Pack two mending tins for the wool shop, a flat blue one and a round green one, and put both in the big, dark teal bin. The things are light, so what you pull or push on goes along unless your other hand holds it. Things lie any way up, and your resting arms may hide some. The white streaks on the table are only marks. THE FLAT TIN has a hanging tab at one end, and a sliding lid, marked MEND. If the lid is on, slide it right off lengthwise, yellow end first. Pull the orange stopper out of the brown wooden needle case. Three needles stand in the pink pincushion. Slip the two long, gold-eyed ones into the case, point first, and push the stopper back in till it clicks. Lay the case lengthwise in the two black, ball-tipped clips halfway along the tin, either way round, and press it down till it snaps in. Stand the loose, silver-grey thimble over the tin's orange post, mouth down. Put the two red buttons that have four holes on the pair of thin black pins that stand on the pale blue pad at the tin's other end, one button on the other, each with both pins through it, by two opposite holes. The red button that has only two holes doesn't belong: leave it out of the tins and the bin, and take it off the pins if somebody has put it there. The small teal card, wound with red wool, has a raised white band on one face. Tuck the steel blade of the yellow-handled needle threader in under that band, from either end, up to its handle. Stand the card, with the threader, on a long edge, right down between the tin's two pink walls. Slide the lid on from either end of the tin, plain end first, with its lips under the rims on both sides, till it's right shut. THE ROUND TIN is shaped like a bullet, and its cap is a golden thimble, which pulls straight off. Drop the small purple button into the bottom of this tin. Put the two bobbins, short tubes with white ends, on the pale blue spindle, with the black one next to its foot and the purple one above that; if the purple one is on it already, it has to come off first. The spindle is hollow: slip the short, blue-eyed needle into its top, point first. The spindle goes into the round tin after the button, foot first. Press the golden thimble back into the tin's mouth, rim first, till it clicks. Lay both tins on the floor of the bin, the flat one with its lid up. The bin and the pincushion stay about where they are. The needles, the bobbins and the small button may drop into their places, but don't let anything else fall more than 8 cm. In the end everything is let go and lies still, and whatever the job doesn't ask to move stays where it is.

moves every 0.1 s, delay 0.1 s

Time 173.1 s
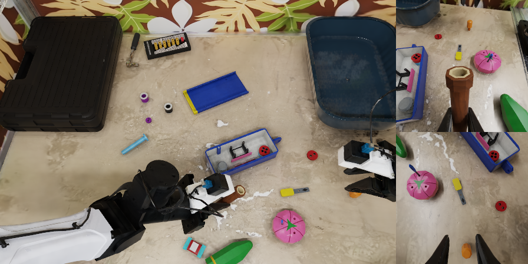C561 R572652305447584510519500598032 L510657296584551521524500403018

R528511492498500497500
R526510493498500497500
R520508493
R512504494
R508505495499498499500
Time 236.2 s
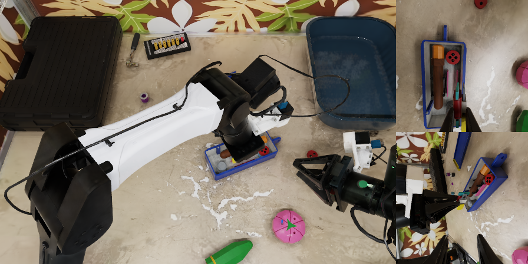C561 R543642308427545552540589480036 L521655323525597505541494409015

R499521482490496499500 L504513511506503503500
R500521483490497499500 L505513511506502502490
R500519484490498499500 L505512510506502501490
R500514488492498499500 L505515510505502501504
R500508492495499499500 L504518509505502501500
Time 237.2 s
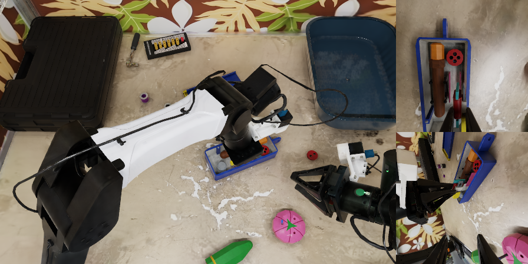C561 R543648304426550545542587473036 L521659324524597506540496408015

L504510508504501501490
L503510508504501501490
L503510508504501501504
L503509506503501502500
L502506504502501501500
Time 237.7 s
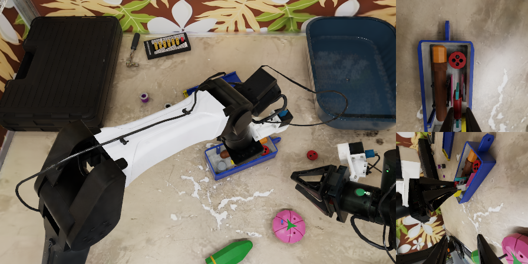C561 R543648304426550545542587473036 L522662325523597508539499408015

L502502503502501500490
L502497502502501499504
L501497501
L499498500
L499498499500500500490
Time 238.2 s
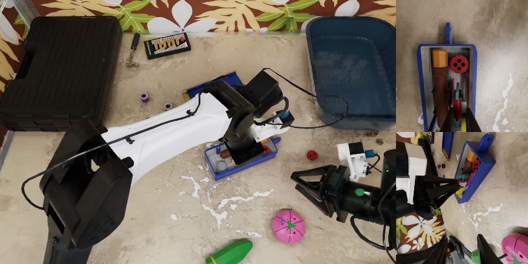C561 R543648304426550545542587473036 L522663326523597510538500408015

L499498499
L499497499500500500504
L499497499
L499497499
L499497499
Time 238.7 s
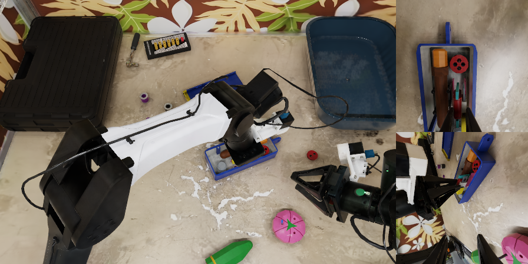C561 R543648304426550545542587473036 L522663326523597509538500408015

L498500501
L496503502500499500490
L496503503500499500504
L497504504
L500503506
L500504505501499499490
L500503505
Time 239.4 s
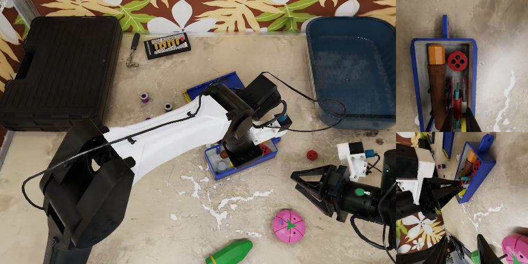C561 R543648304426550545542587473036 L521665325522597509538499408015

L500503505501499499504
L500503505
L500504504
L500503504
L500502505
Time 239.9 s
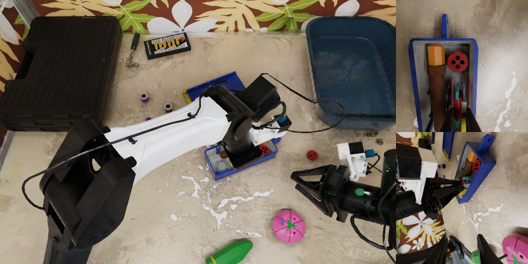C561 R543648304426550545542587473036 L521666325522597509538500408015

L500501505
L500501505
L500501504
L500502503
L499502503
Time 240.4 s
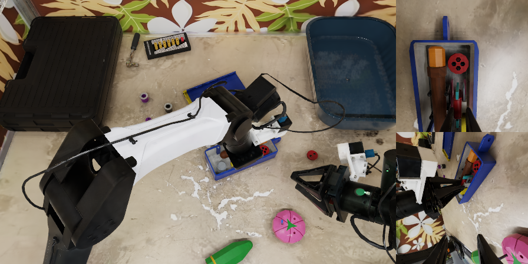C561 R543648304426550545542587473036 L522665325523597510538500408015

L499502502499499500490
L499502501
L499502500499500500504
hold
L500502499
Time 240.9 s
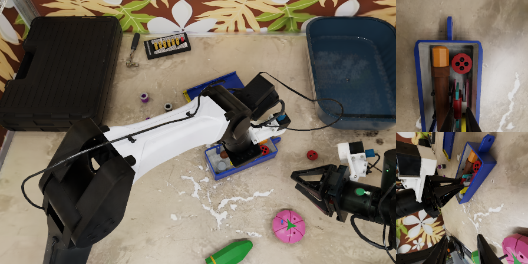C561 R543648304426550545542587474036 L521665326523597510539500408015

L500502499500500501490
L500502500500500500504
hold
hold
L500502500500500501490
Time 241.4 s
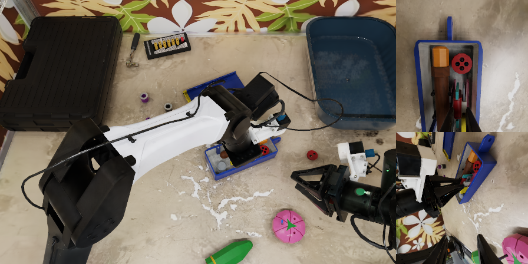C561 R543648304426550545542587474036 L521665326523597510539500408015

hold
L500501500500500500504
hold
L501498500
L500498500
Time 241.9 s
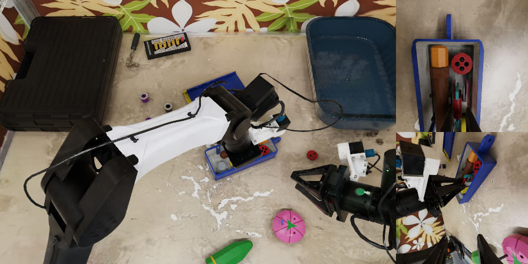C561 R543648304426550545542587474036 L521666326523597510539500408015

L502498498
L503499497500501500490
L503498497500501500504
L503498498
L502499498
L502499498500500500490
L502499498
